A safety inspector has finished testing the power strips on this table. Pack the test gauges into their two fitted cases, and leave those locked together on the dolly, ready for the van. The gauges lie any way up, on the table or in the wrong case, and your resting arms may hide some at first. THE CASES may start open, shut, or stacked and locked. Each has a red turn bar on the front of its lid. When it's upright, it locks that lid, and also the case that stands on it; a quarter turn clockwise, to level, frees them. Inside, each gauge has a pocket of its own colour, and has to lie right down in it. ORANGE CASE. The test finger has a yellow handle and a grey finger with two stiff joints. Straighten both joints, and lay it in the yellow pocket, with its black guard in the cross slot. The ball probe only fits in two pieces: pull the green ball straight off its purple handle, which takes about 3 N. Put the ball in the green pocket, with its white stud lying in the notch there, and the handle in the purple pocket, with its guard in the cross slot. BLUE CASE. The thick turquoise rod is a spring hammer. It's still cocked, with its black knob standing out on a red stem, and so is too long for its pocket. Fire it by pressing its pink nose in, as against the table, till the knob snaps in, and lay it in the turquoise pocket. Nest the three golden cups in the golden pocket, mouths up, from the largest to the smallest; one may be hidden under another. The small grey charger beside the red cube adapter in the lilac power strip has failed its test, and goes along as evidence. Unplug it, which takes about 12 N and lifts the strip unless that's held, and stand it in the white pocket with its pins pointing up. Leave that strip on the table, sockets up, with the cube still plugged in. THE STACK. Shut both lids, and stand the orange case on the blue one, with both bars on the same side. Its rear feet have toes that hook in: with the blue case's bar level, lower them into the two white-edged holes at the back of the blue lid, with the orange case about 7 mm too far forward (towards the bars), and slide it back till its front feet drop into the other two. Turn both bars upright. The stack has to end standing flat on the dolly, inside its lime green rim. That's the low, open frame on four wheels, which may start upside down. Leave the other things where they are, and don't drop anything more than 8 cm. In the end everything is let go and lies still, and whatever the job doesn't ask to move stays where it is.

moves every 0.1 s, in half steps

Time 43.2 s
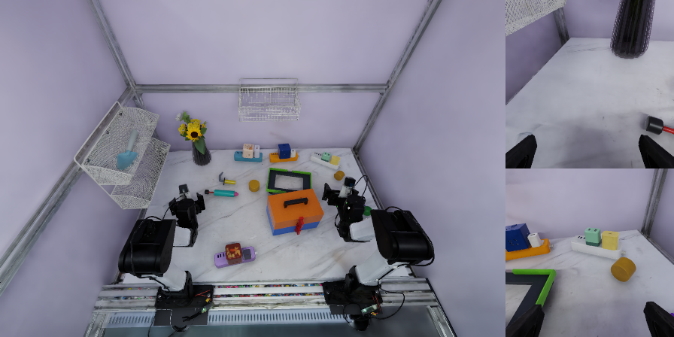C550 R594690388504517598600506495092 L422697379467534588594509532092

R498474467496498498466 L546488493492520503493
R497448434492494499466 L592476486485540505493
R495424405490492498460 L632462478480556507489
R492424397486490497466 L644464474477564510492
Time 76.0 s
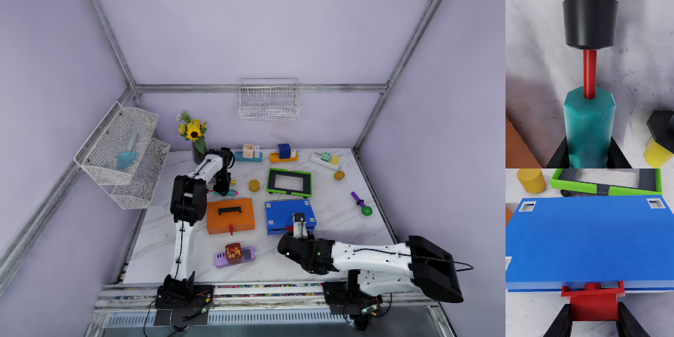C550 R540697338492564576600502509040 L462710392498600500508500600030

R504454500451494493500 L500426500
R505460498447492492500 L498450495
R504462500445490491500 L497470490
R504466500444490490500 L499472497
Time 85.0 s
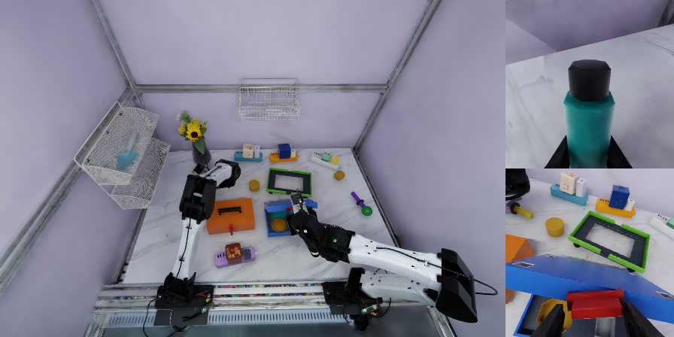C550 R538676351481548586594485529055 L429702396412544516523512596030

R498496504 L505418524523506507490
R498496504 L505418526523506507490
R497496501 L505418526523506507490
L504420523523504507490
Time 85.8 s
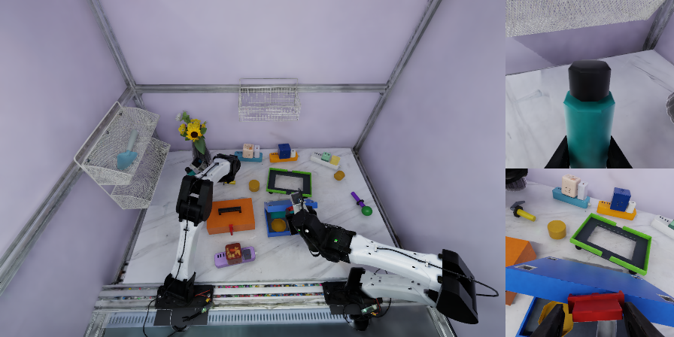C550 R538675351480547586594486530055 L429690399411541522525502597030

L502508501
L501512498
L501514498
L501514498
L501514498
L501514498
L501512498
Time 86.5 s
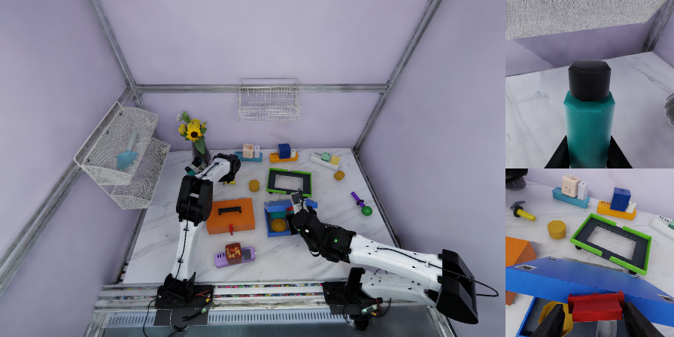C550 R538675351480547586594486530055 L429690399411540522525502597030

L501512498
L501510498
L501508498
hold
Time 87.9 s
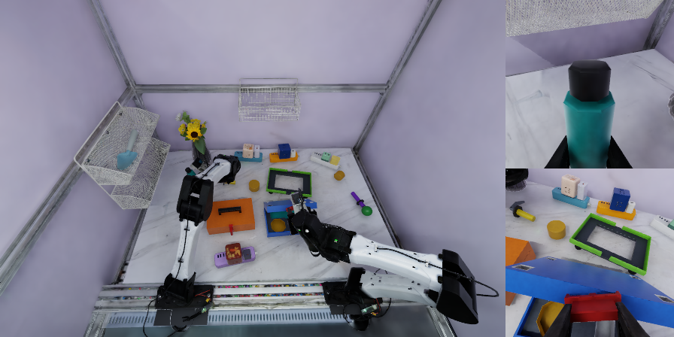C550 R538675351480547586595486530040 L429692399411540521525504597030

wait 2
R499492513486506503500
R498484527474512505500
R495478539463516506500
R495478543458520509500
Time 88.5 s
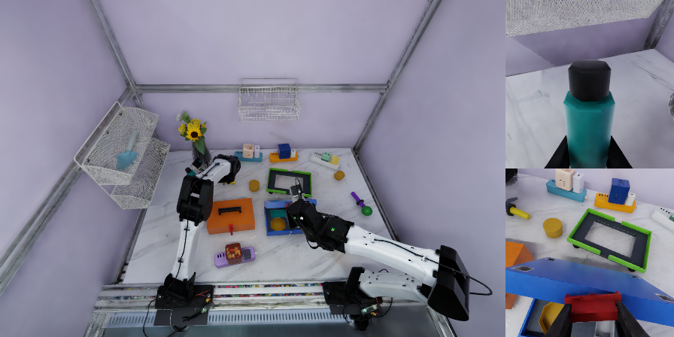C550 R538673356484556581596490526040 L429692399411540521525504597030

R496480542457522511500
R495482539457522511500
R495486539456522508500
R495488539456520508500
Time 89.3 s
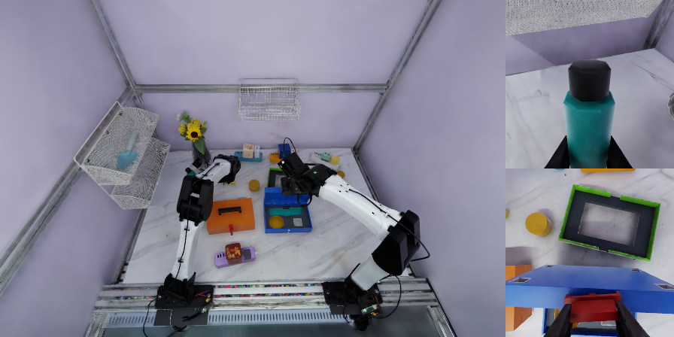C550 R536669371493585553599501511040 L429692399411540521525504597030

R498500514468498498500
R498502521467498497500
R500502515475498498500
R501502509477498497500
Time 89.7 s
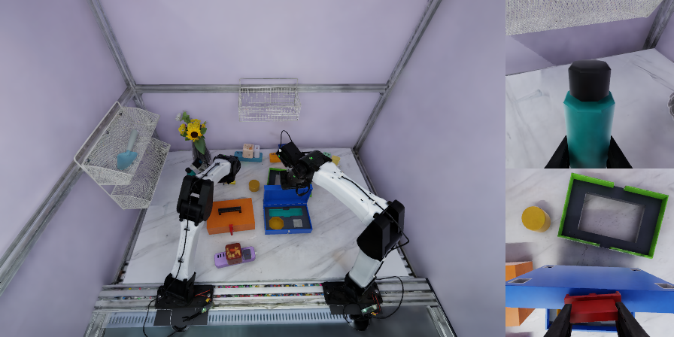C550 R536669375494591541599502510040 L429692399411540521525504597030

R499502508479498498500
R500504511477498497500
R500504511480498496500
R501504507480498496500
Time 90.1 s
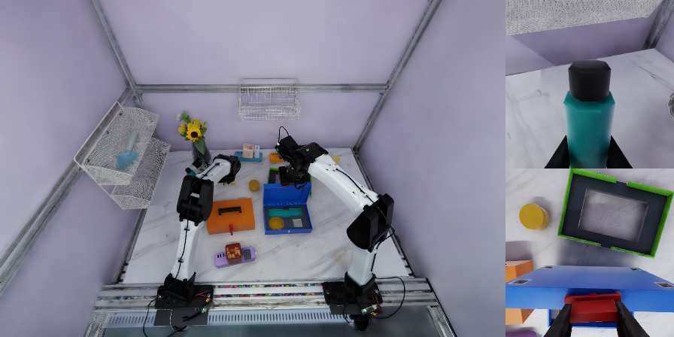C550 R535670378494594534599502510040 L429692399411540521525504597030

R501504507480498496500
R503504503482498497500
R505504498486498497500
R507502492490498498500
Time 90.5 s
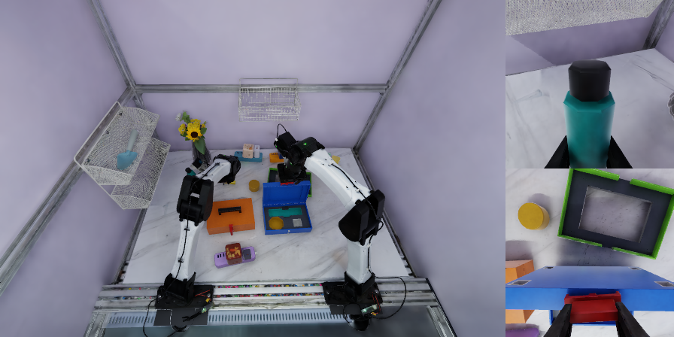C550 R535670380494596529599503510040 L429692399411540521525504597030

R506500490493498497500
R506502490493500497500
R506500491493500497500
R505502493494500498500
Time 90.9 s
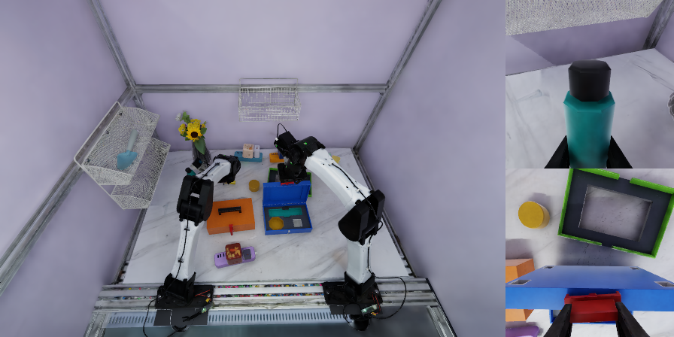C550 R535669380494596528599503510040 L429692399411540521525504597030

R504504495
R504506495
R502506496
R501504498
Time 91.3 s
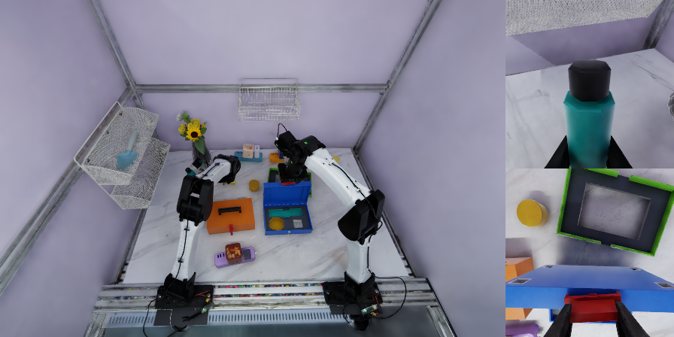C550 R535670379495596527599503510040 L429692399411540521525504597030

R499504497
R499504497
R501504498
R500504500
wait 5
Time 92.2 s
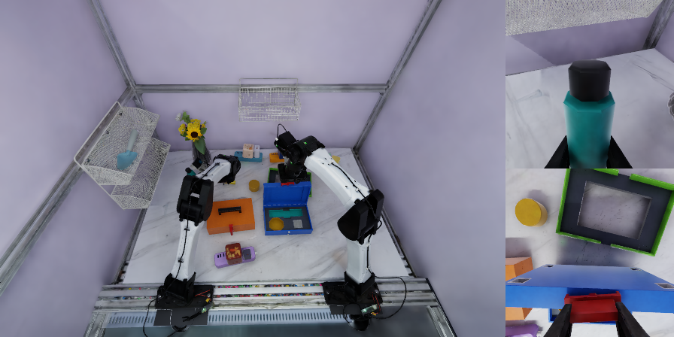C550 R535670379495596526599502510040 L429692399411540521525504597030

R501500498500500500516 L529470482488520504490
R501500498500500500516 L559442461476542505490
R501488498500500500511 L586408447467558506490
R497478501 L599376454471566503490
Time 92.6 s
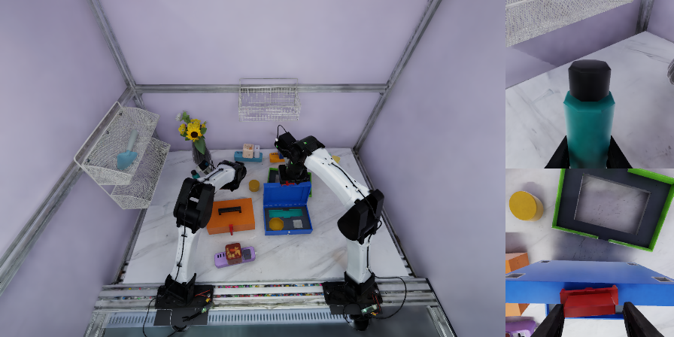C550 R536670378497597524599501511055 L438687391415542532543519588030

R497460486 L596370459471568503490
R499448470 L586388453465568507490
R514464445 L586404449458568509490
R528476427506500502500 L586408447457568511490
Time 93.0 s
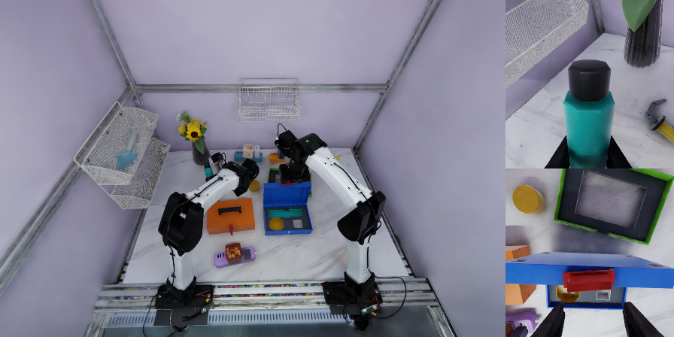C550 R537667373498598522599500512055 L454670383429547553569532565030

R569486427513500505500 L590412444455568510490
R598486445520500508500 L589412441455568510490
R612488468528498511500 L589418446458568509490
R621494484530496512500 L587426445458568509490
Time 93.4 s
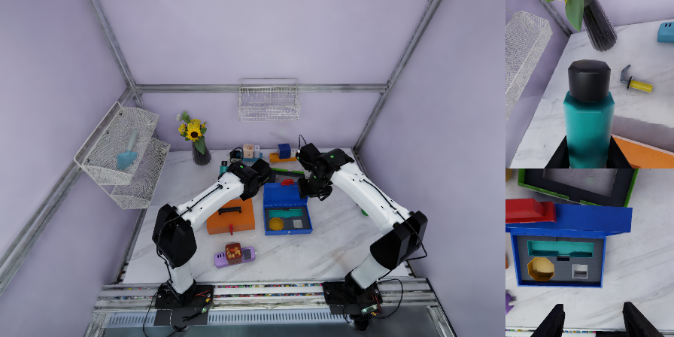C550 R555668359499597524599499511055 L470659375447557563584546529030

R616502485529490509500 L588446447458570509490
R611504482529486509500 L589460450458570509490
R609502482527484509500 L592478455458570507490
R610504480527482507500 L595488459459572505490
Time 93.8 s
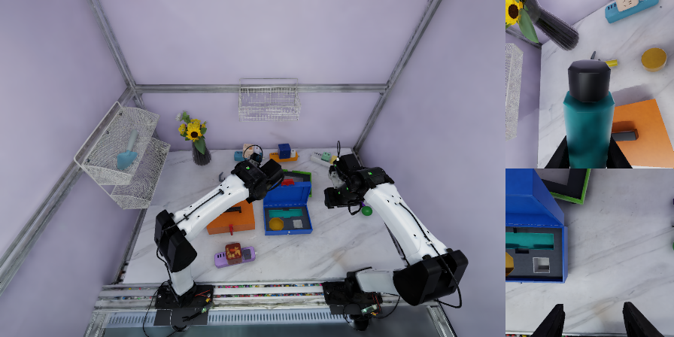C550 R578670353497595531599500510055 L484655367466568564584553488030

R565498494524482505500 L600510465457572504490
R519494506520480504500 L607530470457572506490
R484490519516480504500 L615554478457574506490
R484492519513488505500 L620570482457574504490
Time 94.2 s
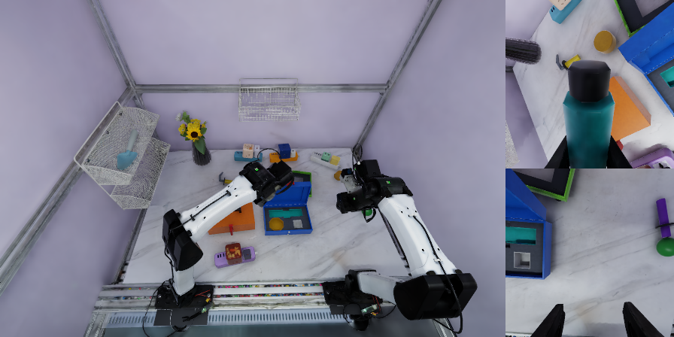C550 R586671351495594535599499515055 L498661361481581555570550449030

R488494514510494506500 L625580486459574500490
R488494514509496506500 L631582491460574497490
R491494511509498504500 L636584495462574493490
R495494507507500503500 L637584493461576490490
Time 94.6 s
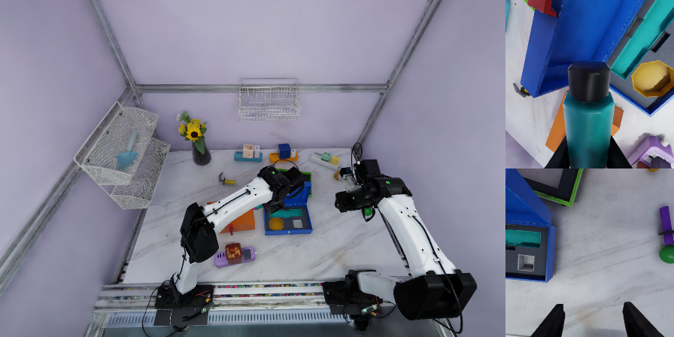C550 R584670353493592537598501518055 L513677359492592538545537419030

R497496503 L635582492461574490490
R499496502 L633580492463574491490
L613570498468564489490
L589564504473554491490
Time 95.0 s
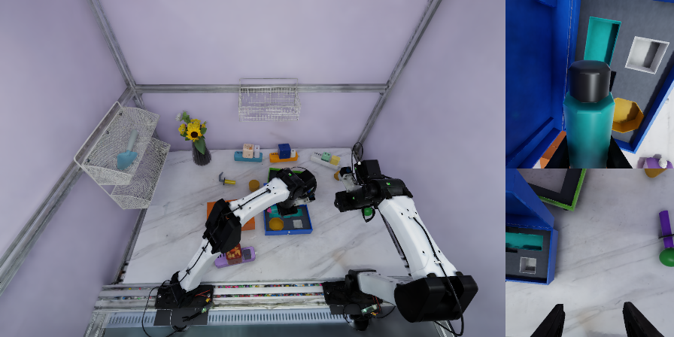C550 R584670353492592539598501518055 L531692359501598521517521404030

L553550517481536492490
L535538530489524491490
L518538529493512491490
L512544529496506490490
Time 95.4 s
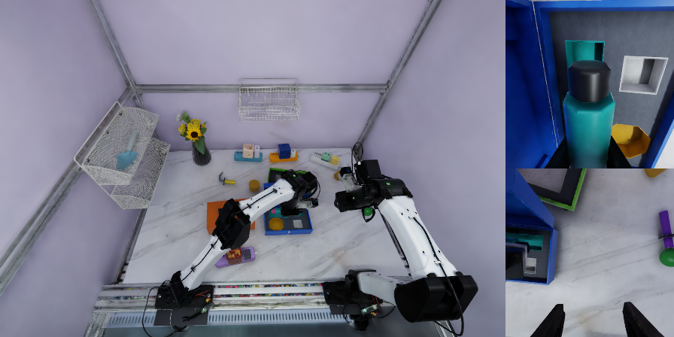C550 R584670353492592539598501518055 L534700360502599515505514401030

L512532522498504488490
L516522515498504488490
L523502514501502487490
L521494513501502487490
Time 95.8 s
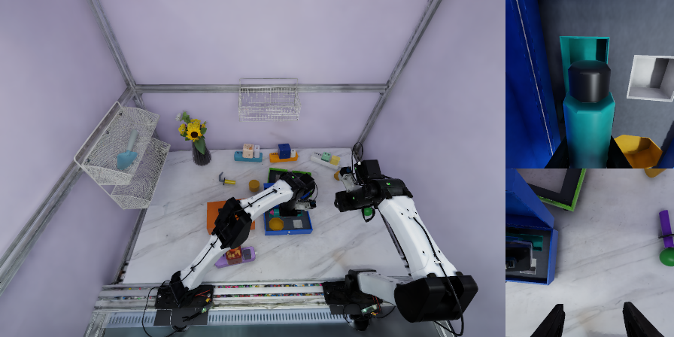C550 R584670353492592539598501518055 L534705361502599514504514401030

L519494512501500487490
L517494511500500489490
L513496510500500489490
L510496508500500494490
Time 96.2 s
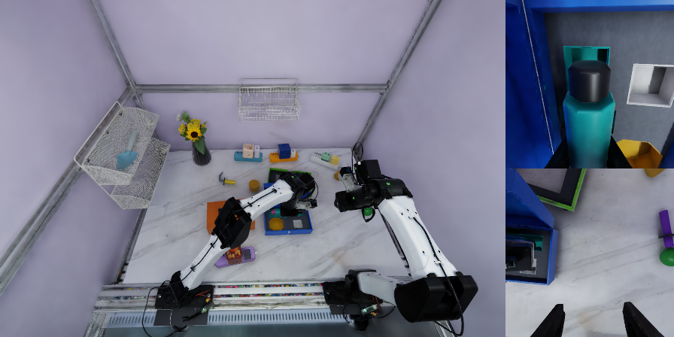C550 R584670353492592539598501518055 L535704362505599514504513401030

L505496509
L503496503
L502496501
L500500500
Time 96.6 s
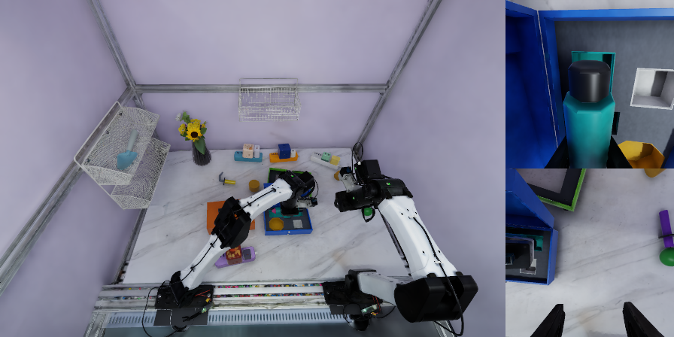C550 R584670353492592539598501518055 L536704363507599514505514401030

hold
hold
L498502499508500501490
L499502502517500500490
L497500501525500502490
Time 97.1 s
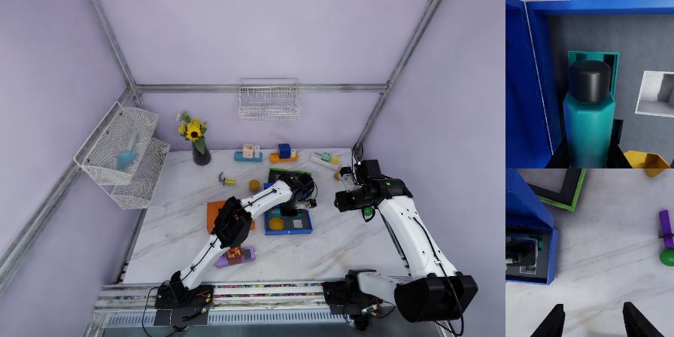C550 R584670353492592539598501518055 L535708363505599515504515401030

L502478505533500498490
L508460507539500494490
L508460507541498495490
L507460509541498495490
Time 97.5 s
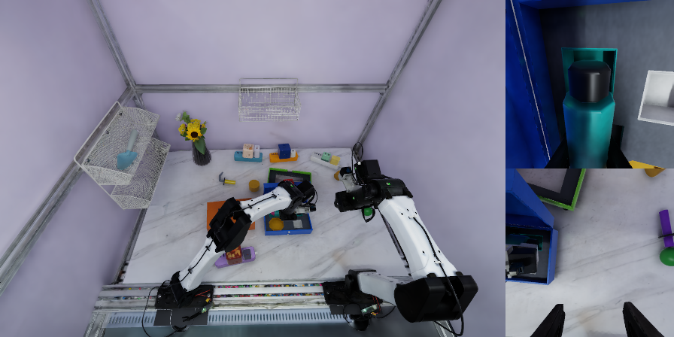C550 R584670353492592539598501518055 L535708363505596528502528404030

L506460511542496493490
L502460512542496493490
L501460513543496494490
L501460513543494496490
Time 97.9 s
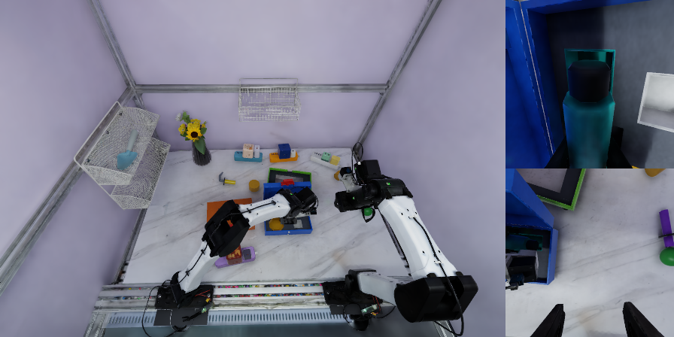C550 R584670353492592539598501518055 L535708363506591541501541409030

L500460515543494496490
L500460515543494496490
L498458514543494494490
L499456513543494494490
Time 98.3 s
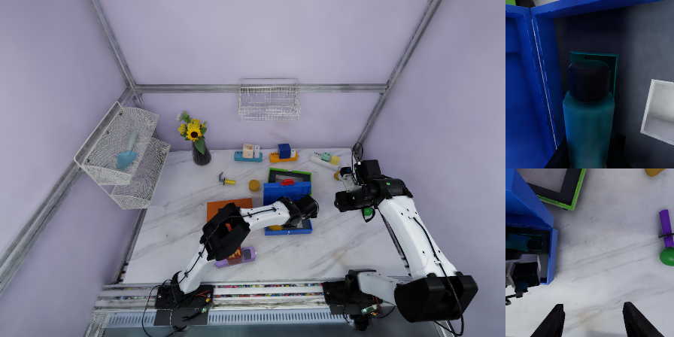C550 R584670353492592539598501518055 L536708363506584555501555416030

L497456514545494495490
L497456514545496495490
L495456513545496495490
L495454511545496497490
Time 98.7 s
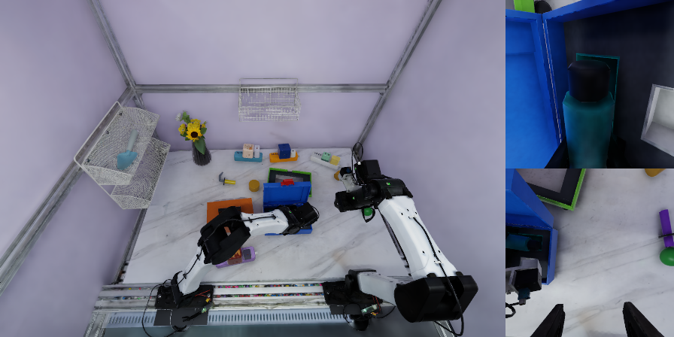C550 R584670353492592539598501518055 L536708363507574567501567426030

L495454511545494497490
L495454511543494496490
L495454511543494494490
L494452510543494494490
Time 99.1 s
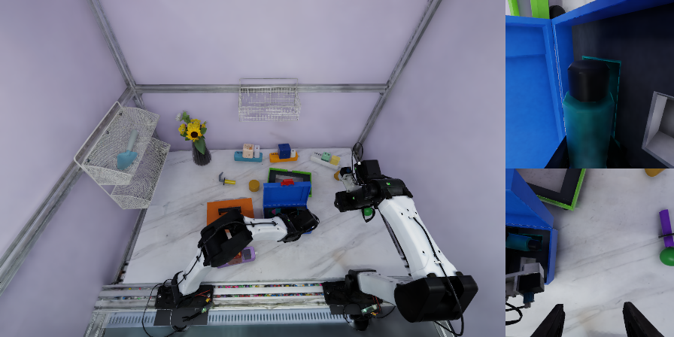C550 R584670353492592539598501518055 L536707364507563578500578437030

L492452510545494495490
L493454508541494495490
L491458507537494494490
L491470505526494493490
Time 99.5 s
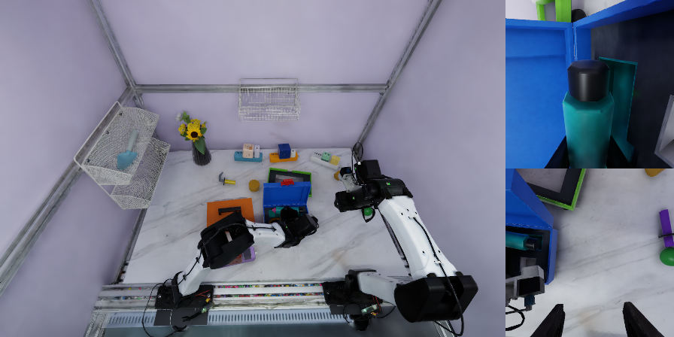C550 R584670353492592539598501518055 L536705365508550586500586450030

L490478503519494495490
L494482500512494496490
L494484498510494496490
L494484498510494496490
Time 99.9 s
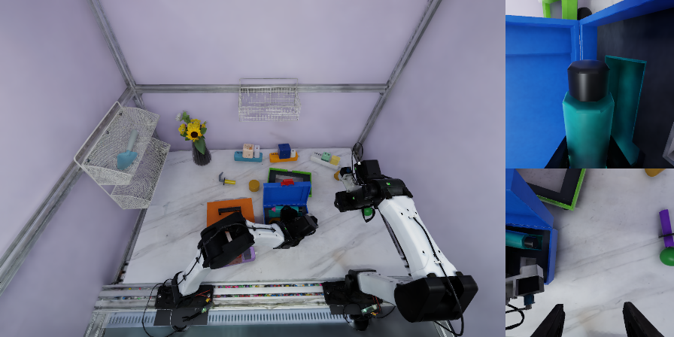C550 R584670353492592539598501518055 L536704365508548587501588452030

L494484498510496496490
L494484498510496496490
L494484498510496496490
L494484498508496497490
L496486498505496498490
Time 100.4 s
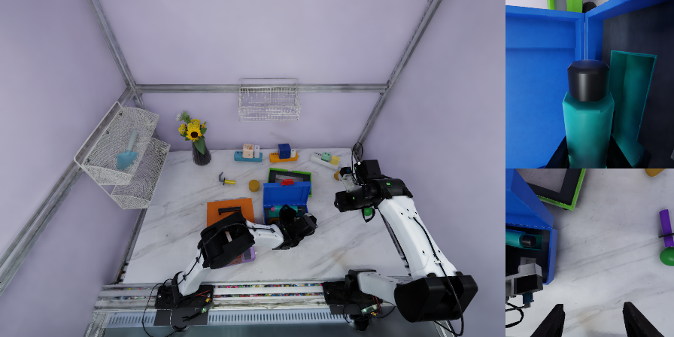C550 R584670353492592539598501518055 L535704366506545589502589455030

L499488497
L501488498
L501490498
L503490499
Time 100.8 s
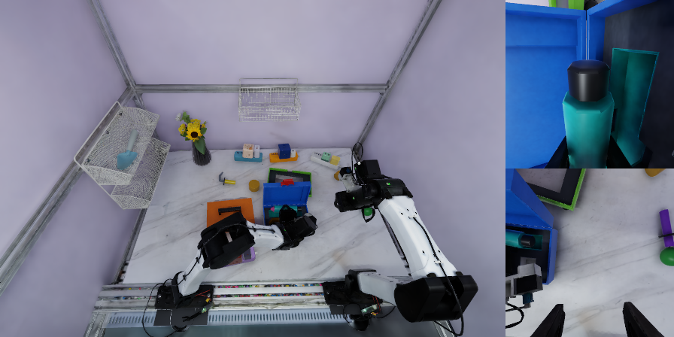C550 R584670353492592539598501518055 L535703366505544590502590456030

L503490499
L503492499
L500492500
L500494500
hold
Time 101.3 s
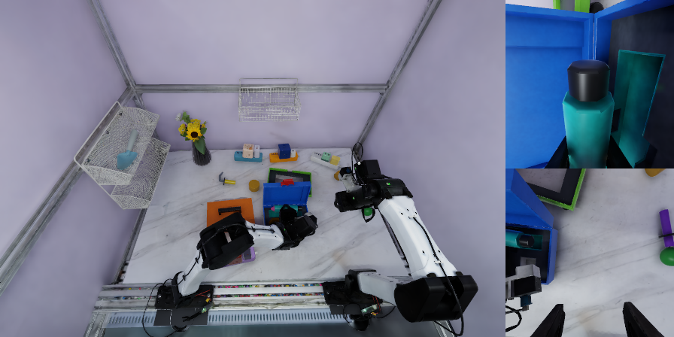C550 R584670353492592539598501518055 L535702366506544590503590456030

hold
hold
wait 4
L500504500483502500490
L501506498468502500490
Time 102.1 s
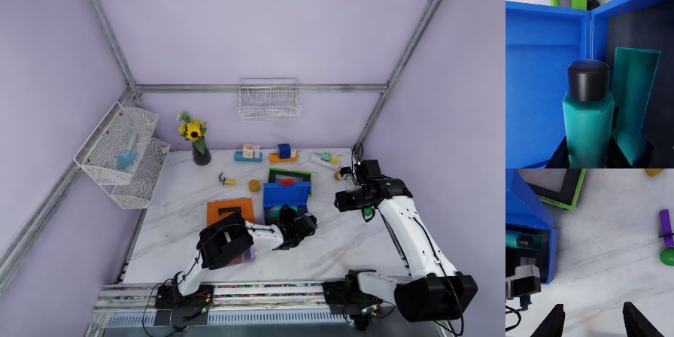C550 R584670353492592539598501518055 L535703365506547588502588453030

L505504498454502496490
L508496501447502493490
L499500502444500494490
L493508495441500497490
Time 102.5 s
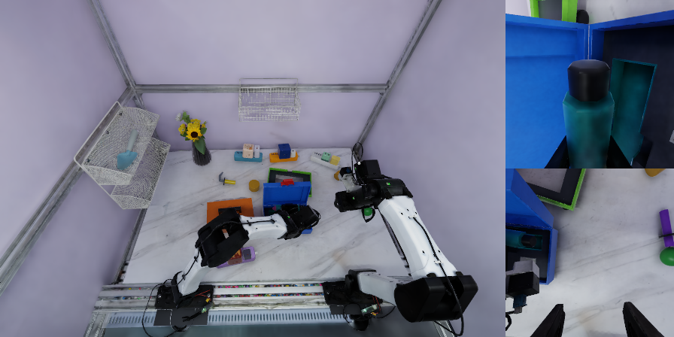C550 R584670353492592539598501518055 L537701366508564576505576435030

L492518488437502500490
L493522484435504501490
L492532482434504503490
L489548478432504507490
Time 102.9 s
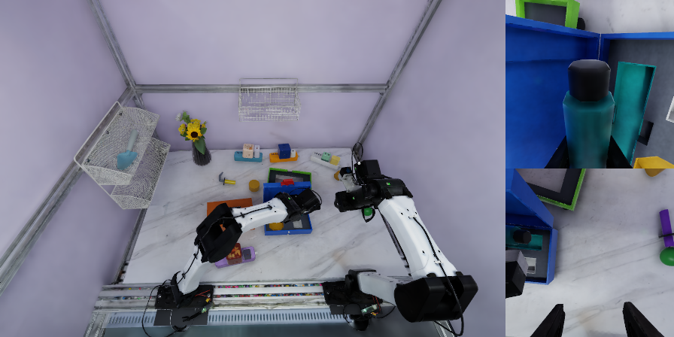C550 R584670353492592539598501518055 L538696367512580558508558419030

L486562475429506510490
L483566472426506511490
L484558470427506509490
L484548470428506507490
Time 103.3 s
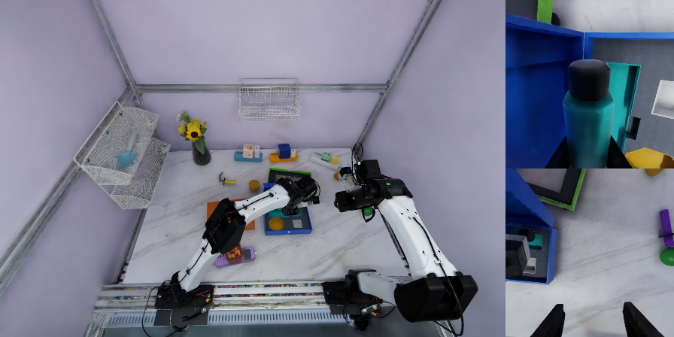C550 R584670353492592539598501518055 L538699367512593534508533406030

L485544468445506508490
L483544467459506509490
L482544465470506509490
L489540474477506508490
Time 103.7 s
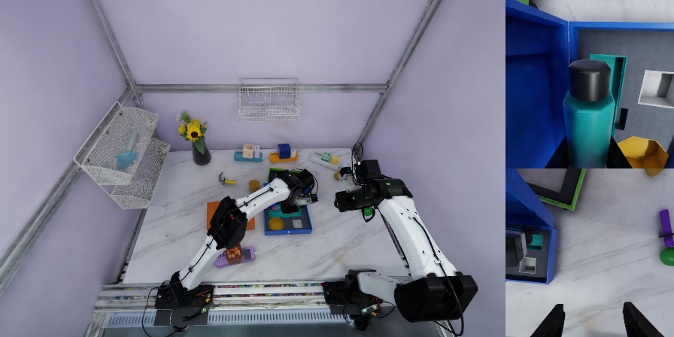C550 R584670353492592539598501518055 L536700365510597521508520402030

L496536483483506506490
L498536488485506505490
L497532492490504504490
L495520496492502503490
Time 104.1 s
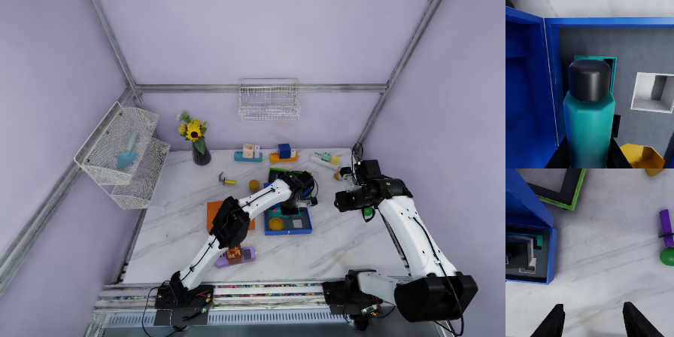C550 R584670353492592539598501518055 L537704363509598515505514401030

L496506500
L497500503
L498498504
hold
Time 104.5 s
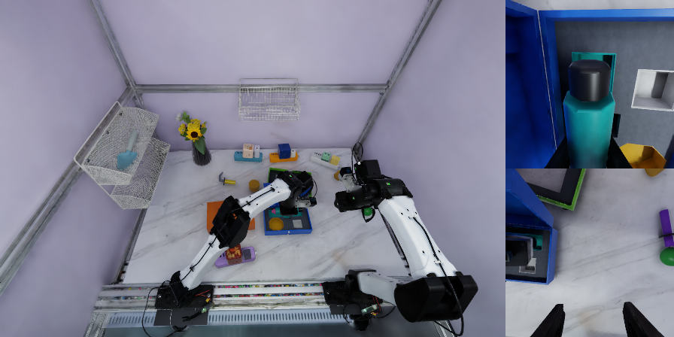C550 R584670353492592539598501518055 L536704363509599513505513401030

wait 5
L499508502
L497514503501496498490
L495522502
L493526501
L495520502
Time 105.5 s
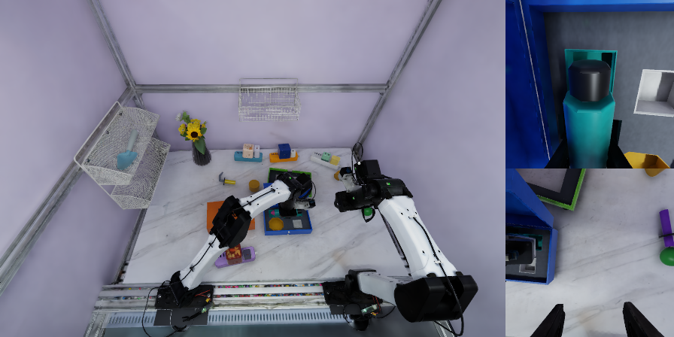C550 R584670353492592539598501518055 L535708363508599513505512401030

L500514504
L499516502
L497516501
L497514501
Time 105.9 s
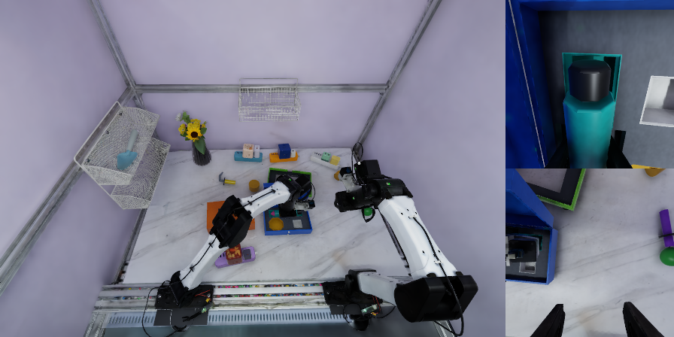C550 R584670353492592539598501518055 L535710363508599513505513401030

L497506501
L497504501
L497504501
L497504501
L497504501
L497504501
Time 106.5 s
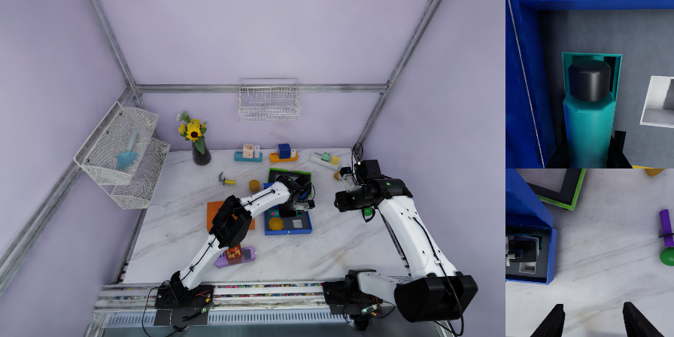C550 R584670353492592539598501518055 L535710363509599513505513401030

L497506501
L497504501
L498506499
L498506499
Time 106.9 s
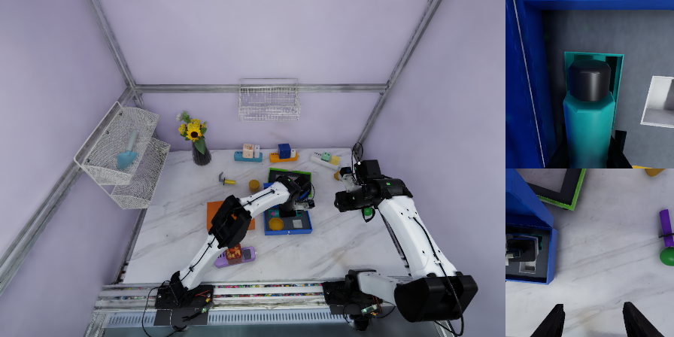C550 R584670353492592539598501518055 L535710363509599514507513401030

L498506499
L498506499
L498506499
L498506499499500502514
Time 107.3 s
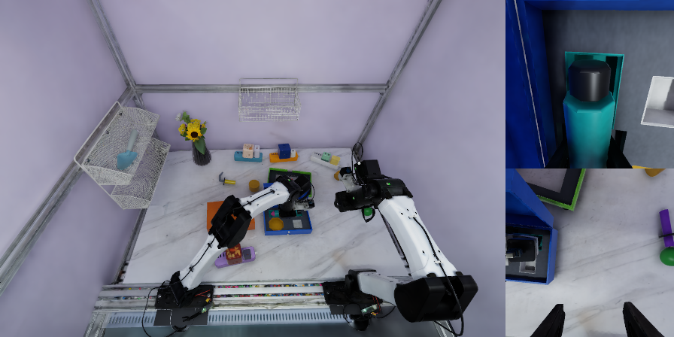C550 R584670353492592539598501518055 L535710363510599514507513401031

L498506499499500502511
L498504499499502502509
hold
L496472494
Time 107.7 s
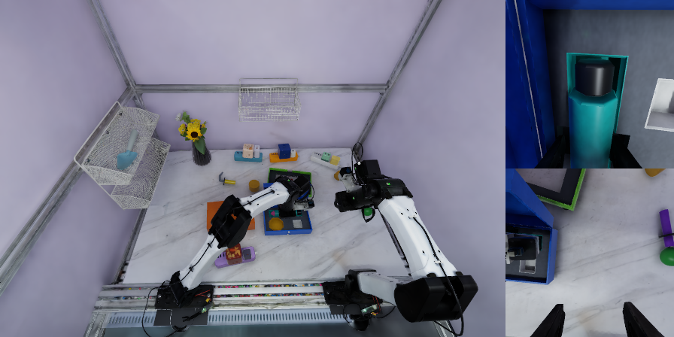C550 R584670353492592539598501518055 L535711364510598514507514401041

L495444491
L497424481
L497414471
L493416458501496498508
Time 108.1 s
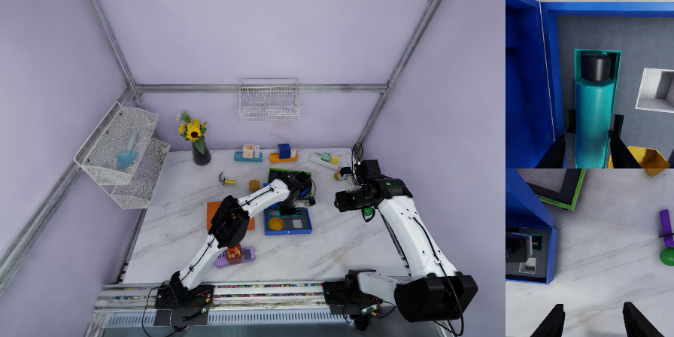C550 R584670353492592539598501518055 L534705363508599513507512401042

L495406455502490494508
L501380466507484488518
L503364476509480484514
L501362487509478484521
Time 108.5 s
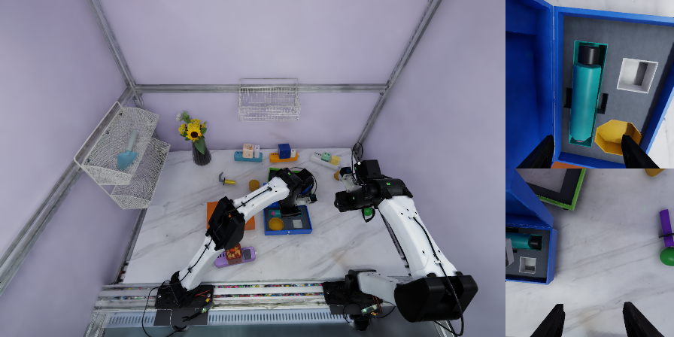C550 R584670353492592539598501518055 L534695360510598514516513402064

L494364493508476481514
L479380494506476485519
L465396495505474487512
L450408506505472487507
